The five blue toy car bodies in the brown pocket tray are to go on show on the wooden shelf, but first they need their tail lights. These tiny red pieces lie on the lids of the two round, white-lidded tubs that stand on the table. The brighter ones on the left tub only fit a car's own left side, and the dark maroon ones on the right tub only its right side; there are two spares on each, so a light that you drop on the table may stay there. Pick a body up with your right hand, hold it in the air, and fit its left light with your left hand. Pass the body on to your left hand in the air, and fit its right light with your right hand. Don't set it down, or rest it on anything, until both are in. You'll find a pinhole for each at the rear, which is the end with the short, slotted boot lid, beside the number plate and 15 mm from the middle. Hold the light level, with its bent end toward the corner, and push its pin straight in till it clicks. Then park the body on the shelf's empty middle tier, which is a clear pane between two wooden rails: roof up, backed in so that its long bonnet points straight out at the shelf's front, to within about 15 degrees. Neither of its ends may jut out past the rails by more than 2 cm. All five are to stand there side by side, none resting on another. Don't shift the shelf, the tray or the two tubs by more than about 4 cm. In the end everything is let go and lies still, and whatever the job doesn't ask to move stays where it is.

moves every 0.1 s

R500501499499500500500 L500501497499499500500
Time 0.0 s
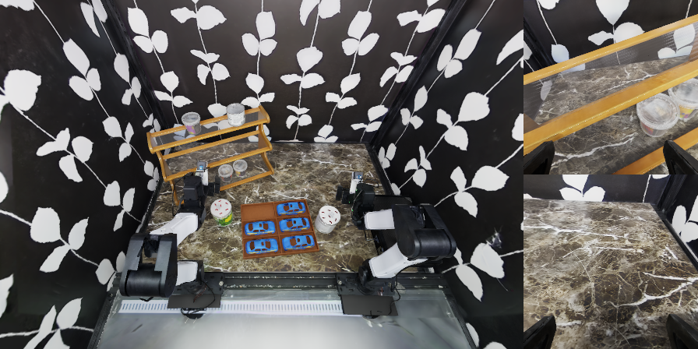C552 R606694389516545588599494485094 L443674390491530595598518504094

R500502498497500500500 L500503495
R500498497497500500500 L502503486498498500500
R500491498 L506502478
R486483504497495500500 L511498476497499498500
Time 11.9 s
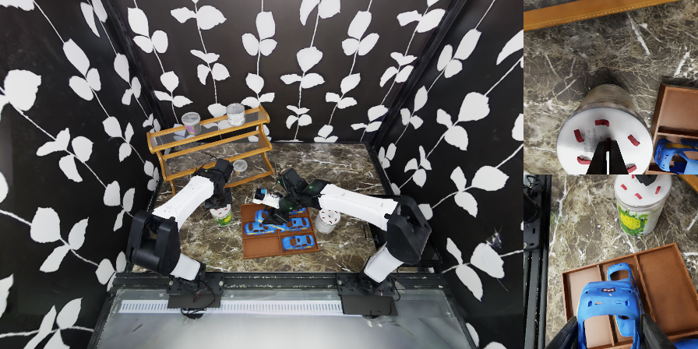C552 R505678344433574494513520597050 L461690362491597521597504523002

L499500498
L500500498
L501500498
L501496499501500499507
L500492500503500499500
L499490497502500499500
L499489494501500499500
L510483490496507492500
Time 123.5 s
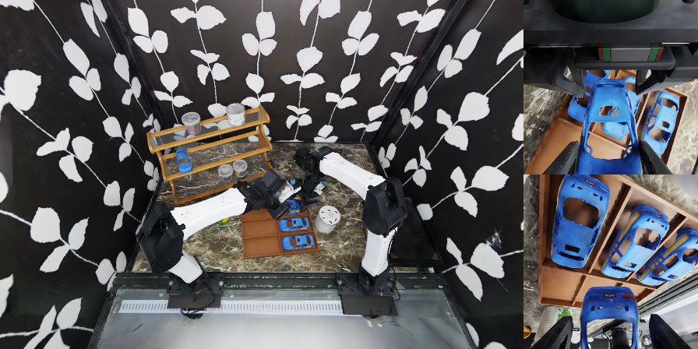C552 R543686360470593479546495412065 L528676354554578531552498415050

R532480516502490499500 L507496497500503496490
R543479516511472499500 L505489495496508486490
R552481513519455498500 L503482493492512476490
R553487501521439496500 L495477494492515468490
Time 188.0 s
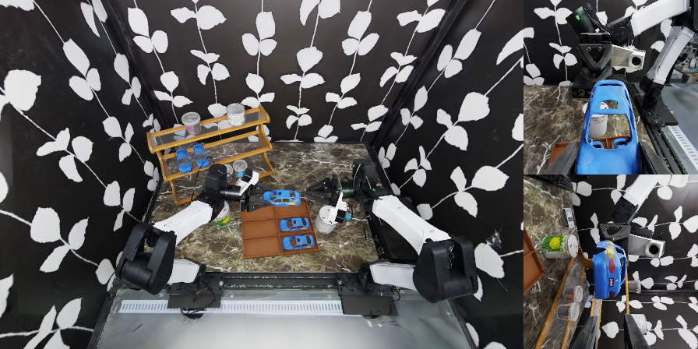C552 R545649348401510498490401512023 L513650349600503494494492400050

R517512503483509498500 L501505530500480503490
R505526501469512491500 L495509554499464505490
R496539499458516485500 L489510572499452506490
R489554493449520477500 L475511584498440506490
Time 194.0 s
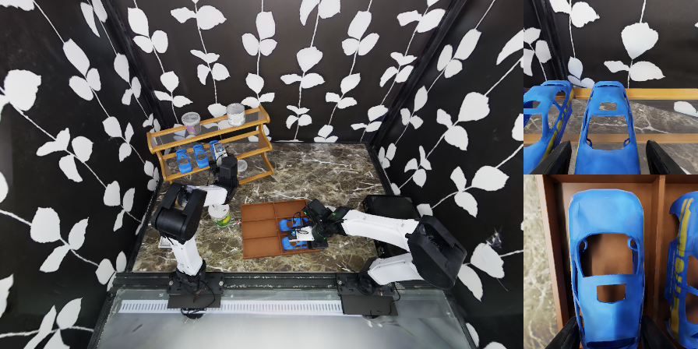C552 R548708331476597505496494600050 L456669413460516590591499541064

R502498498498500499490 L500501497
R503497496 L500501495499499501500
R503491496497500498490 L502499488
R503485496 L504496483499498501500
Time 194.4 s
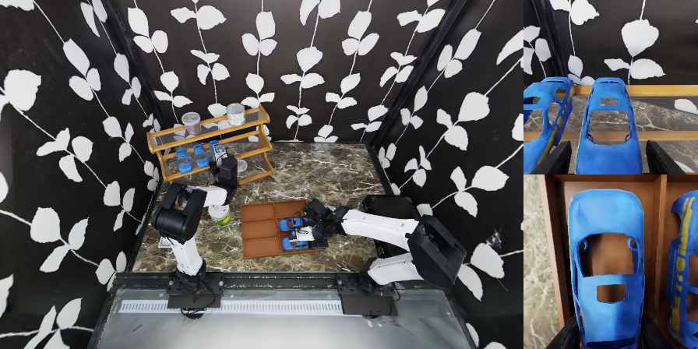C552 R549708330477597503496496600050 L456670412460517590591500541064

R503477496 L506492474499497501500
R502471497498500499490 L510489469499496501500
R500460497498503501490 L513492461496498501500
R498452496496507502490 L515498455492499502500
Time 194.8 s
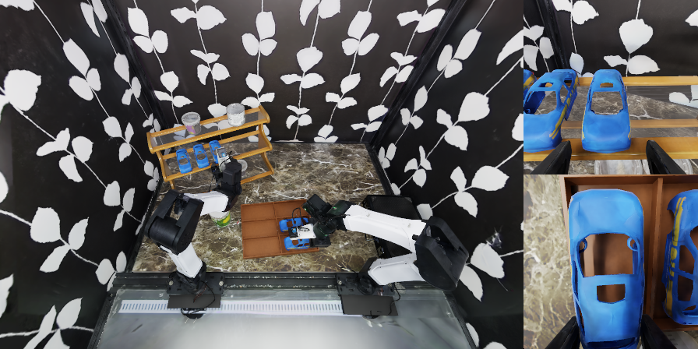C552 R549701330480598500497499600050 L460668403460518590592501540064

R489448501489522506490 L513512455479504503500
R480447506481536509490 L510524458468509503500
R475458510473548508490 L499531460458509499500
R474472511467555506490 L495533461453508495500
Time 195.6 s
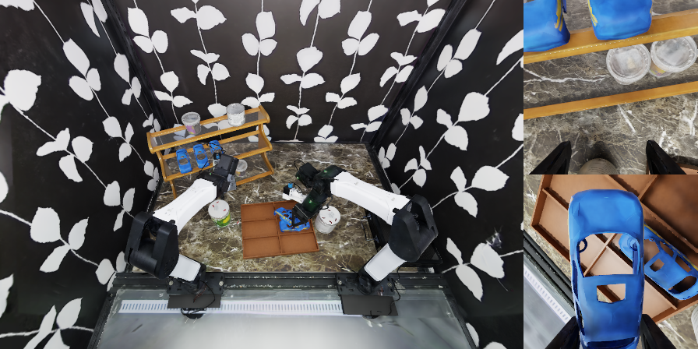C552 R536684344463590477574544551049 L460678381479580556596506527064

R477479517452562497490 L493511420447487476500
R478479517449561495490 L492509428448483476500
R479480519450556495490 L489513447452479477460
R480482521452551494490 L489514461456477478460
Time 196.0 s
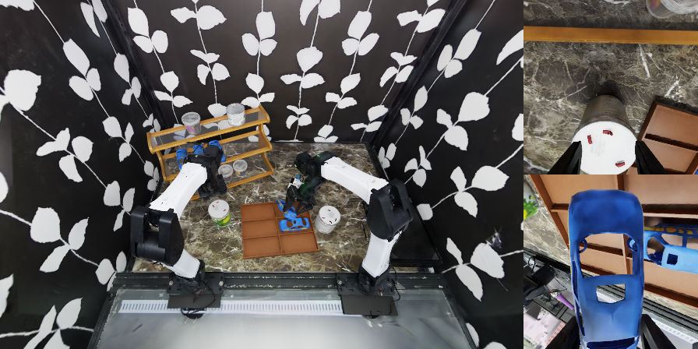C552 R531683353450579464586546480049 L455682367495599513590498544035

R486486516465536496490 L491513475469482484471
R491489512478522498490 L494511484480488490491
R496490503488511500490 L499506485488495495500
R498490500493506501490 L502502487492498497500
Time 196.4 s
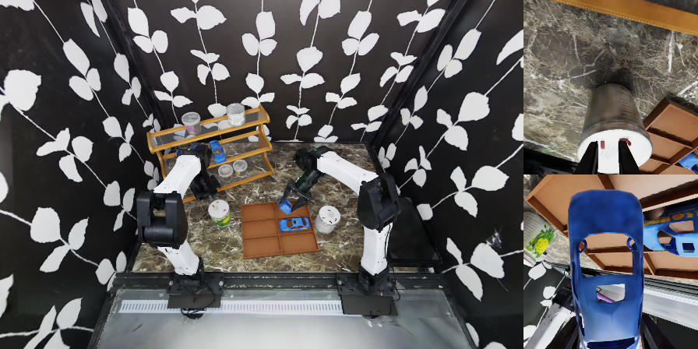C552 R529682357444572460580535451050 L452687365505600496583498556017

R500491499496504501490 L502500488493500499500
R500493499497502501490 L501500489494500500500
R500493500 L500500489494500500500
R500493499 L500500489494500500500
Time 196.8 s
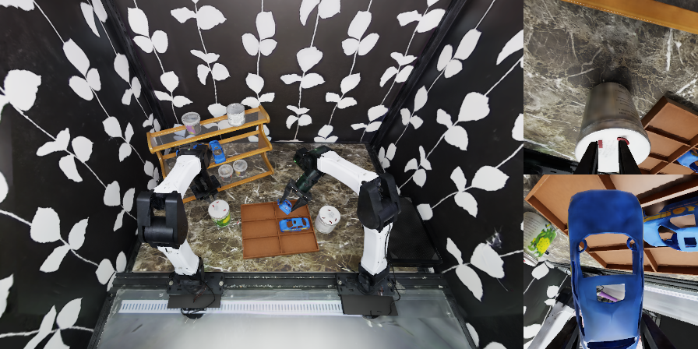C552 R529681356443571460579535449050 L452687365507600496583497556017

R500494500 L500500489494500500500
R501497500 L499500489494500501500
R500498500 L499499490495500501500
L499499493496500501500
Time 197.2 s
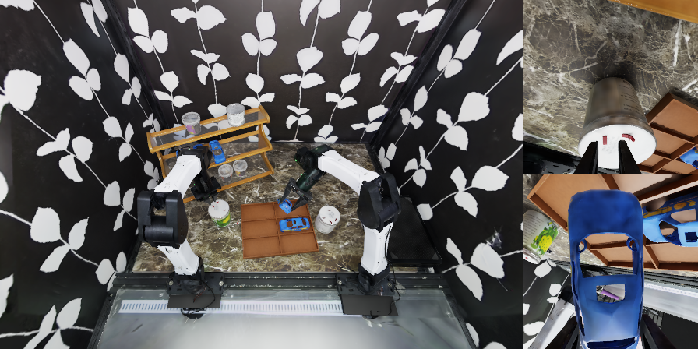C552 R529680356442571459578534448050 L452688363507599492582499557017

L500498496
hold
L500498502
L500499502
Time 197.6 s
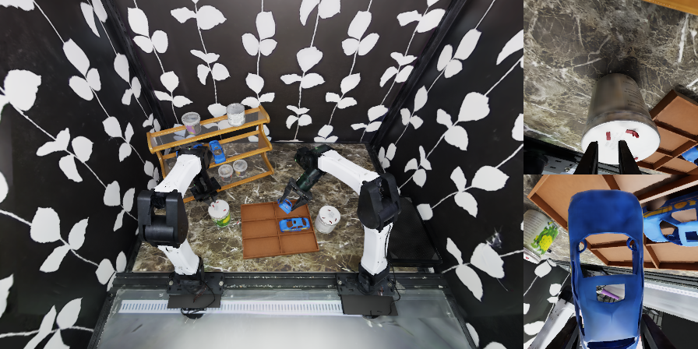C552 R529680356442571459578534448050 L452687362506599490582500557017

hold
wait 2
L501503499498500499500
L503506497496500498500
L503507497496501498500
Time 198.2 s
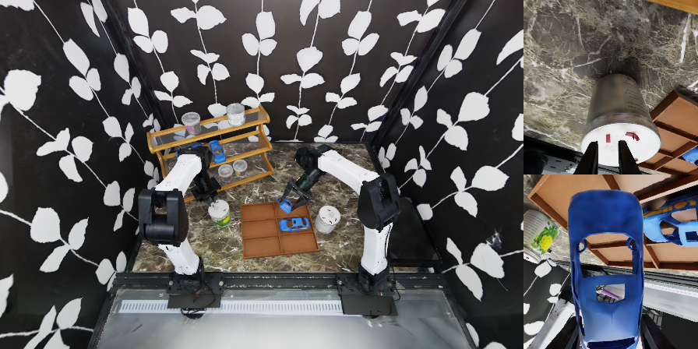C552 R529680356442571459578534448050 L452688362506599488582501557017

L502506497496501499500
L502503497
L502501497
L501500498
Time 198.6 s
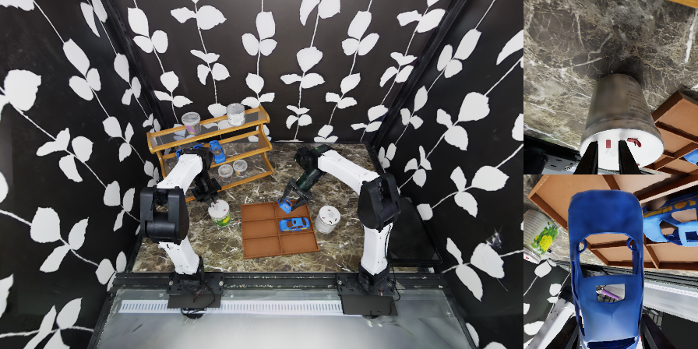C552 R529680356442571459578534448050 L452689361507599486582503557017

L501500498
L501502498
L501504498498501499500
L501505498497501499500
L501506498497501499500
L501504498
L501502499
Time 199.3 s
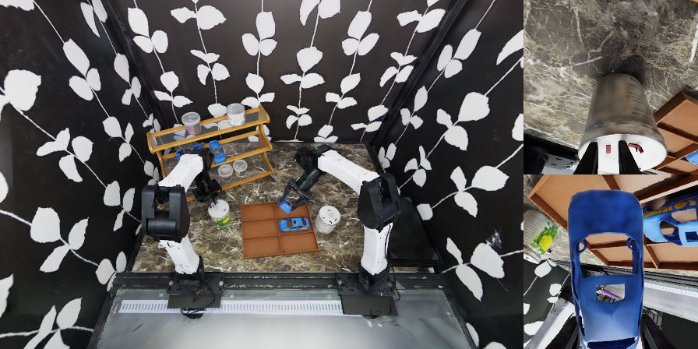C552 R529680356442571459578534448050 L452691361507598484582504557017

L501502499
L501502498
L501501499
L501502499
L501501499
L500501499
L500502499
hold
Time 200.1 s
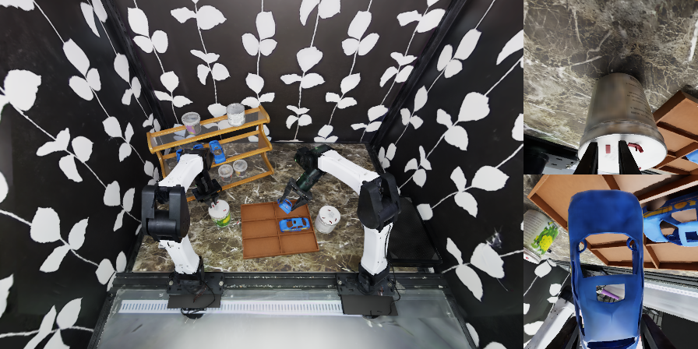C552 R529680356442571459578534448050 L453691361507598484583503556017

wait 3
L500501499
L500500500
L500500500500500500495
L500500500500500500495
L500500500500500500495
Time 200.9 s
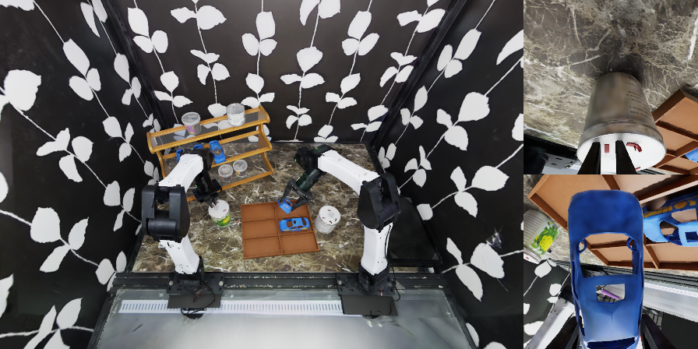C552 R529680356442571459578534448050 L453691361508598483583503556011

L499500500501500501495
L499500500501500501495
L499500500501500501495
hold
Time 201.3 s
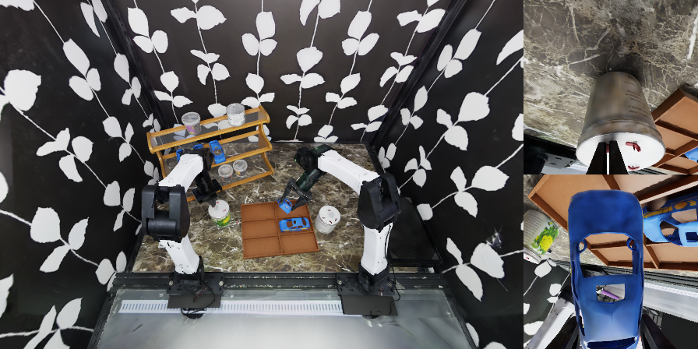C552 R529680356442571459578535448050 L453691361508598483583502556002

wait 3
L498496501502500501507
L498492501504500501500
L498490499502500501500
L498487496
L503480498503510501500
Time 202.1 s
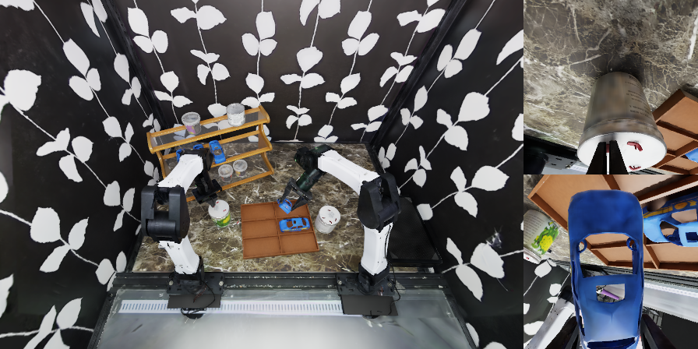C552 R529680356442571459578535448050 L453691361508598484583503555002

L507472500506520502500
L522466499511541503500
L536462497515558503500
L544463492516568504500
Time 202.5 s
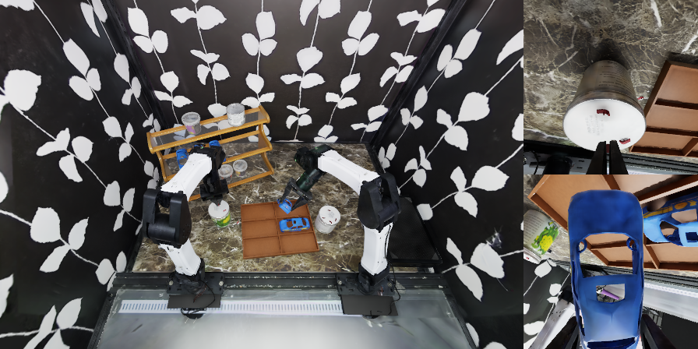C552 R529680356442571459578535448050 L462684360500600490598502518002

L544465490516572505500
L541467491517572506500
L540467493518572507500
L541465496519572508500
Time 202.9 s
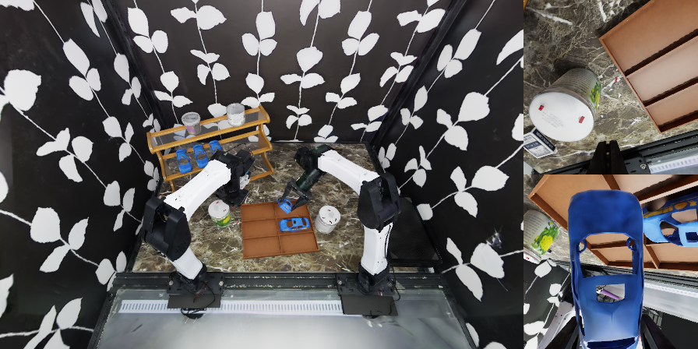C552 R529680356442571459578535448050 L479678355493600506584510446002

L543464499521572509500
L547464502523572511500
L549464503525571512500
L556464506528569514500
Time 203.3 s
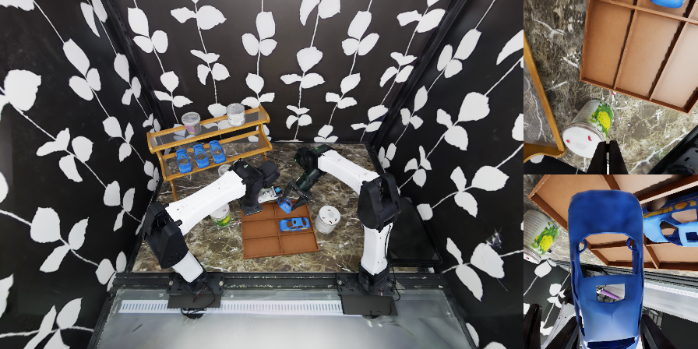C552 R529680356442571459578535448050 L496672351493596528522529407002

L561464508530568515500
L571465507532566516500
L578469505534563517500
L571484503527550513500
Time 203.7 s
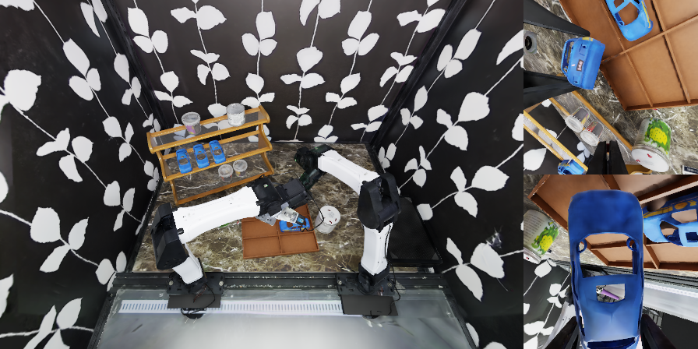C552 R529680356442571459578535448050 L517666346506585552453549426002

L561497502520537508500
L537503510513520503500
L519506516508510501500
L510504515505504499500
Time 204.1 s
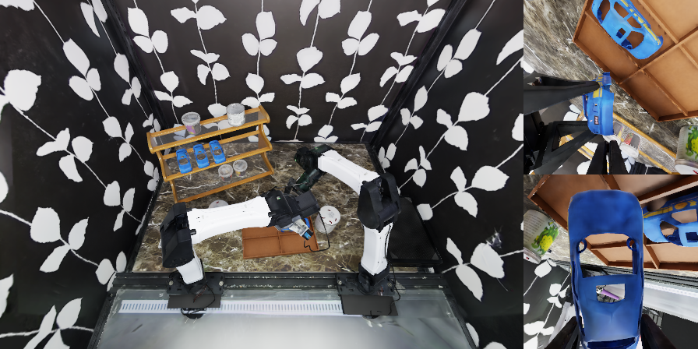C552 R529680356442571459578535448050 L526670346513580558433551445002

L509500513504502498500
L508496510503500497500
L508495507503500497500
L507495506502500497500
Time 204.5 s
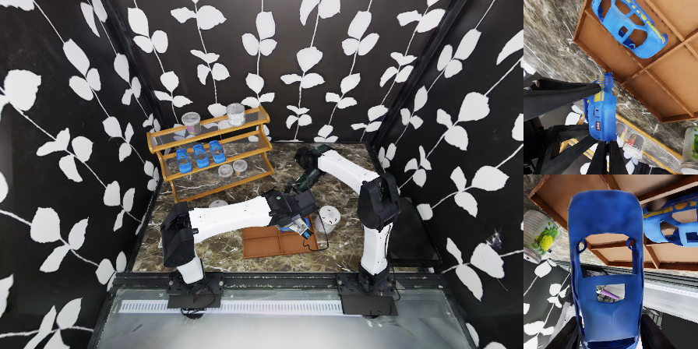C552 R529680356442571460578535448050 L527671347513580559432551447002

L507495506502500497500
L507495506502499497500
L506495505502499496500
L506494505502499496500
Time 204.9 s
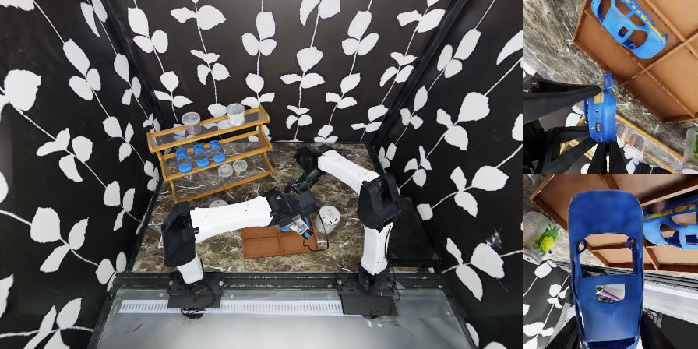C552 R529680357442571460578535448050 L527671348513579559432551447002

R500499498 L505493505502499496500
R500499498 L504494504502499497500
R500499498 L502495502
R500499498 L501497499
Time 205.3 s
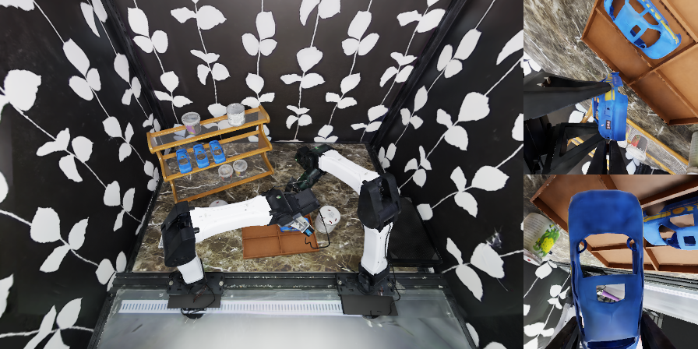C552 R530681357442571460578535448050 L529670349515577562435554448002

R500499498 L500498498
R500499498 L499500497
L498501497
L498501497
L498501498
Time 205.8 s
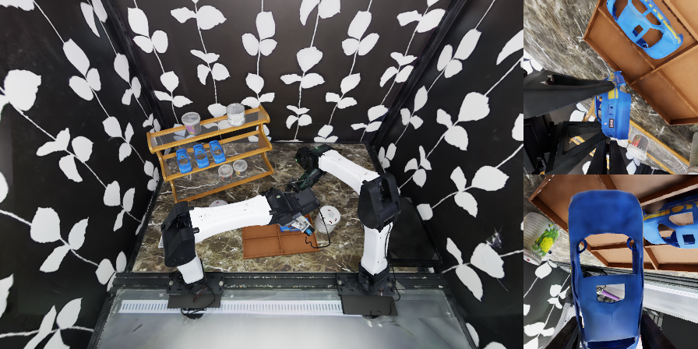C552 R530680357442571460578534448050 L529670349515577562435555448002

L498501498
L498501498
hold
hold
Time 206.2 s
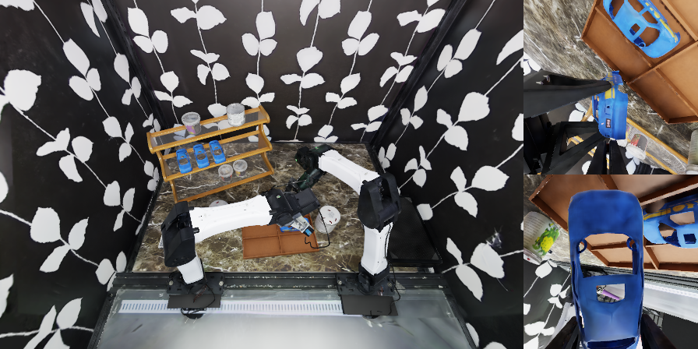C552 R530680357442571460578535448050 L528670349514578561434554447002

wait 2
R500498498 L501500500
R500497495499499501490 L501501500
R500495492497499501490 L501501500499500500500
R500493490496499502490 L502502500
R500492489496499502490 L501503499
R500492489496498502490 L501503499498500500500
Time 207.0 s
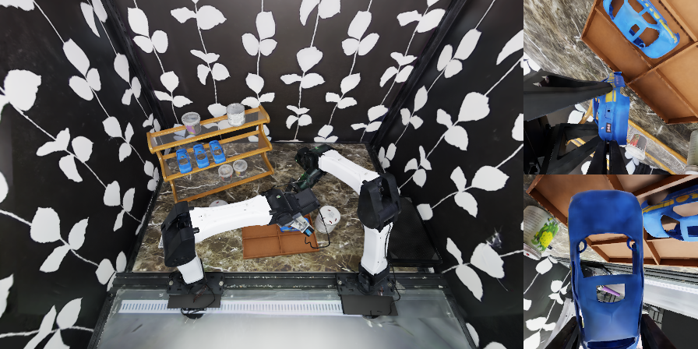C552 R529679355441568457578535447050 L528670349515578561434554447002

R501492489497499501490 L501503499
R501493491498499501490 L501503499
R502495493498499500490 L502504499
R503496494499499499490 L502504499498500499500
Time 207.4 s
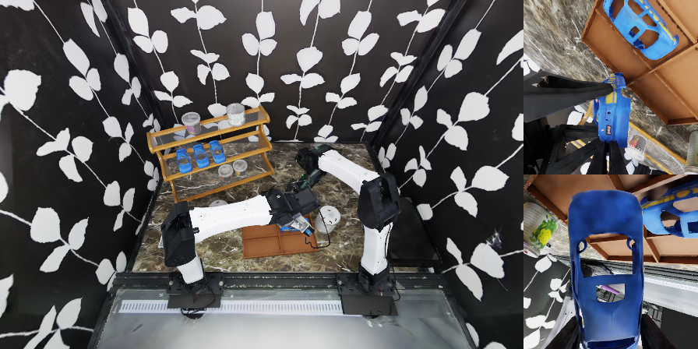C552 R529679355441568457578535448050 L528670349515578561435554447002

R503496494 L502504500
R502496494 L502504500
R502496494 L502504499
R502496494 L502504499
R502496494 L502504499
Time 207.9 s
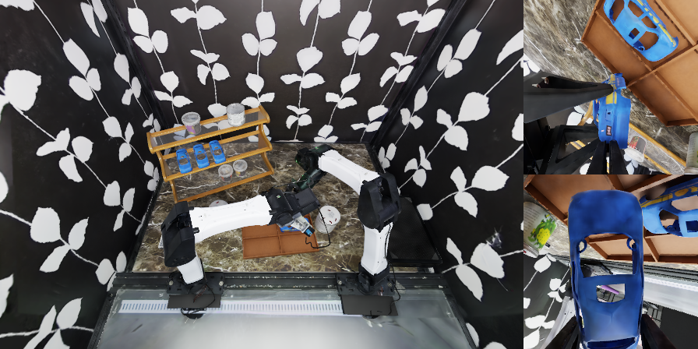C552 R530679355441568456578534448050 L529670349516578560435554446002

R502496495 L502503499
R501496496 L501503500
R500496496 L501503500
R500496497 L500503500
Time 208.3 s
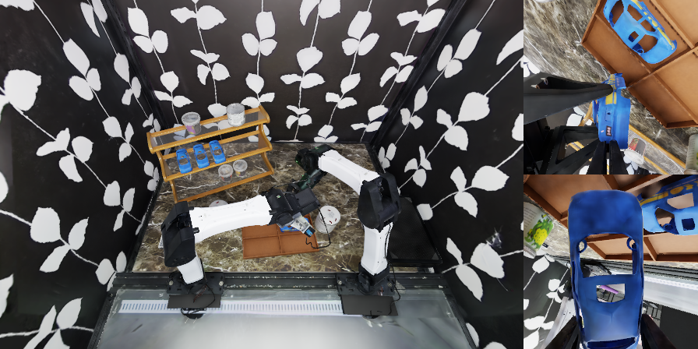C552 R530679354442568456579533448050 L529670348516579559435554446002

R500496498 L500502501
R500496498 L500502501
R499497499 L500502501
R499498499 L500502501
R499498499 L499502501
R499498499 L499502501
R499498499 L499502501
R499498499 L499502501
R499498500 L499502501
R499498500
R499498499
R499498499
R499498500500500500490 L500502500500500501514
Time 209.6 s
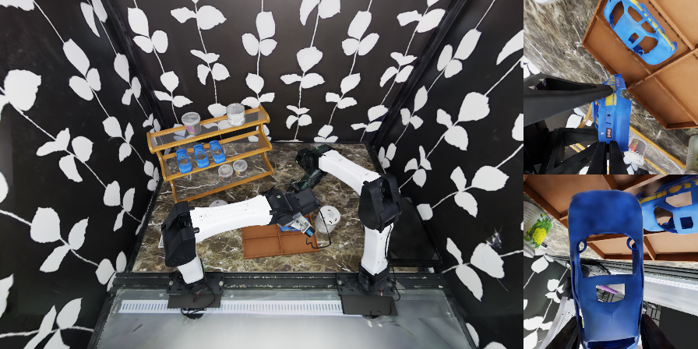C552 R530679354442569456579533448050 L529670348517579559436554446004

R500499500 L500502500500500501511
R500500502501500499490 L499502499499500501506
R501501503502501499490 L496504498
R500504508503502498490 L496502498
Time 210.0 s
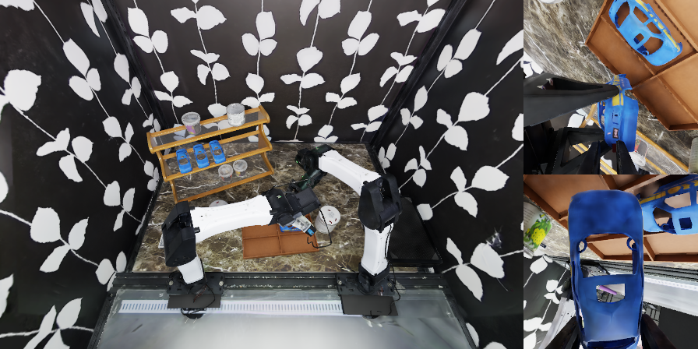C552 R530679354443569456579533449050 L530670349517578560436555446013

R500507512505502498490 L495501498499500502500
R500507513505502498490 L495500498
R499506513505503499490 L495499498500500502500
R500506512504503499490 L495499498
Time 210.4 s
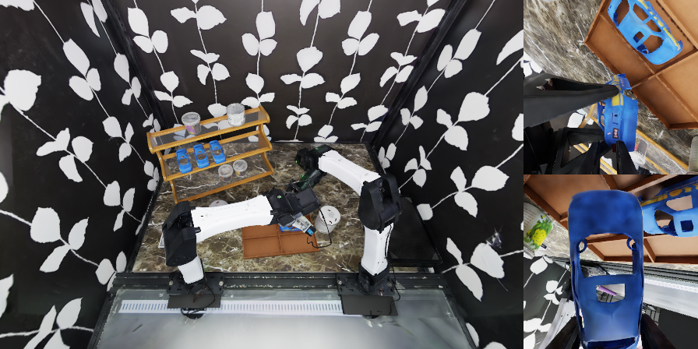C552 R530679354443570457579533449050 L530670349516578561436555447013

R500506512504502498490 L496499498
R501506511504502498490 L496499497
R501506511503502498490 L496499497
R501506511503502498490 L497499497
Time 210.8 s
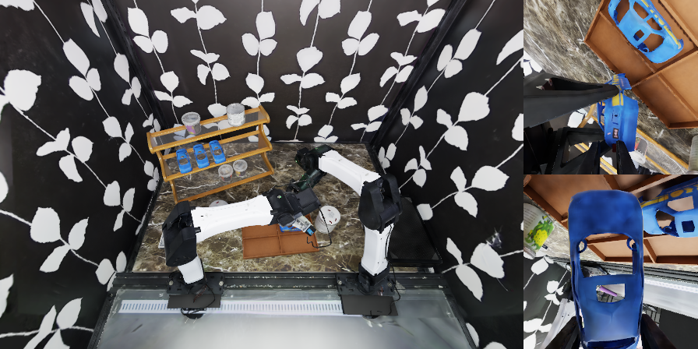C552 R530679354443570457579533449050 L530670349516578561436555447013

R501506511504502498490 L498499497
R501506510504501499490 L498499497
R501506510504501499490 L498499497
R501506508503500499490 L500498497
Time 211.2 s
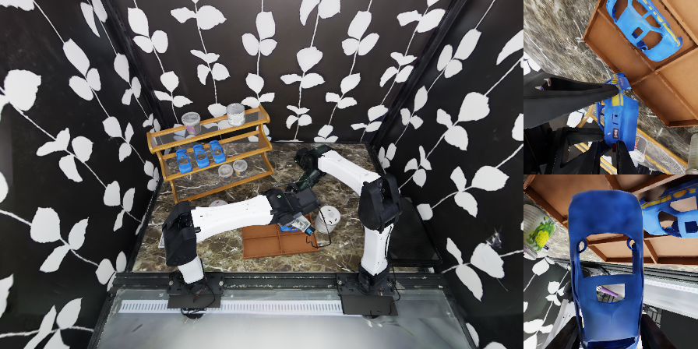C552 R529679354442570458579534448050 L529670350515578561436555446013

R502505508503500499490 L500498497
R502505507503500498490 L500498498
R502505506503500498490 L500498498
R502505505 L500498498
R502504505 L500498498
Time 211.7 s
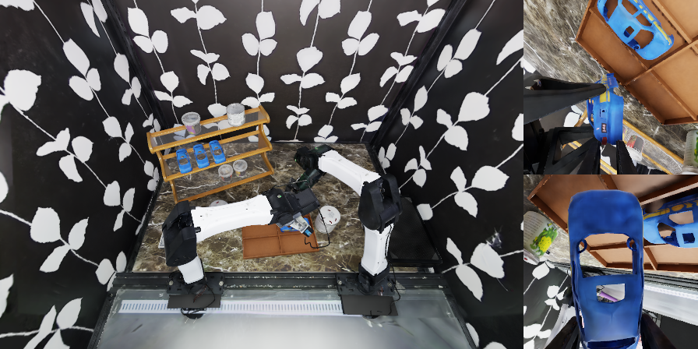C552 R530680357443573462579535449050 L527672349513580559434551445013

L503496501
R499501494496500500490 L507494503502500496500
R499501492495499501490 L507493503503500495500
R499501492495499501490 L507493503503500495500
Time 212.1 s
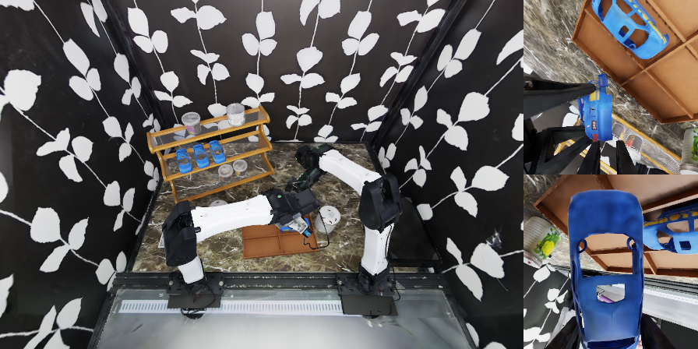C552 R530680358443574463579535450050 L527672348513580559433551445013

R499501493496499501490 L506494503502500496500
R499501493496500501490 L504494503502500497500
R499501495497500501490 L502496502
R499502496 L501496502
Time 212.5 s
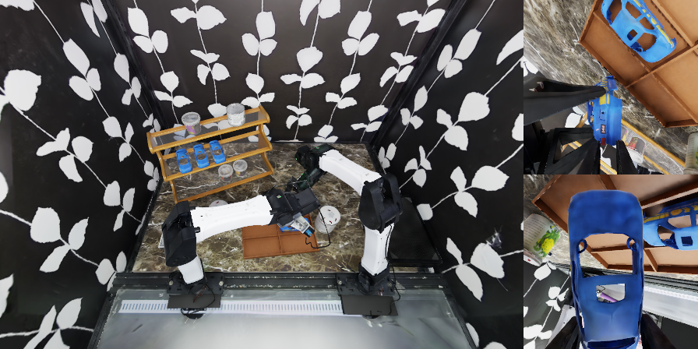C552 R530680357443572462578535449050 L529671349515579559435553446013

R500502497 L500497501
R501503498
R501502499
R500502499
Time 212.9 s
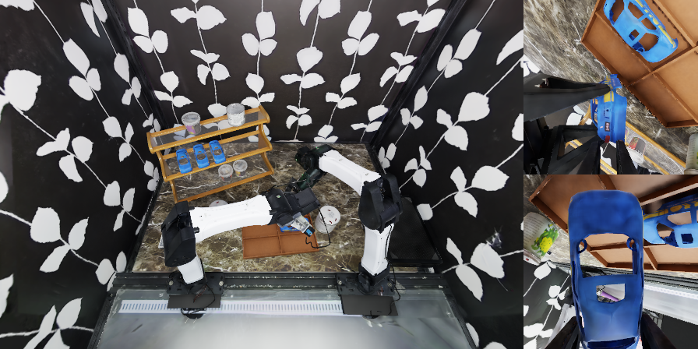C552 R530680357442572461578534448050 L529670349516579560435554446013

hold
hold
hold
R501501499499500499490 L500500500500504503487
R502502498499499498490 L501501499500509506487
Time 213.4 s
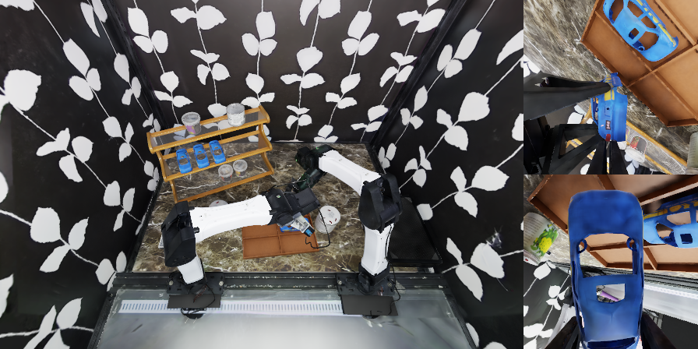C552 R530681356443572460578534448050 L529670349515579560434553447001

R502501498 L501501499500508506500
R502500499 L501501498500506504500
R502498497499499499490 L501501498499504502500
R501496495499499500490 L501502498499503502500
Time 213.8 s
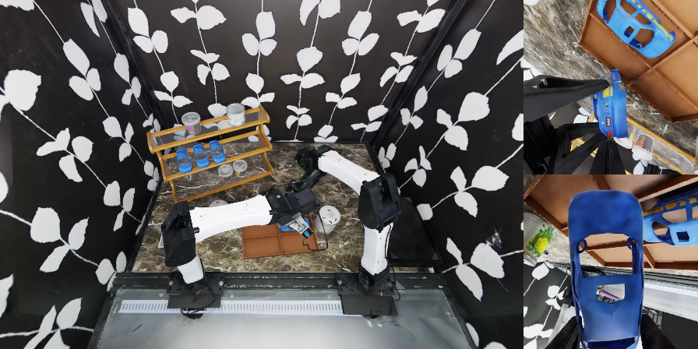C552 R531681356444571459579532448050 L529670349516579560429551452000

R501494493498499501490 L502502498499503501500
R500492492497499501490 L502503498
R500491491497499502490 L502504498
R500491492497499502490 L502504498498501500500
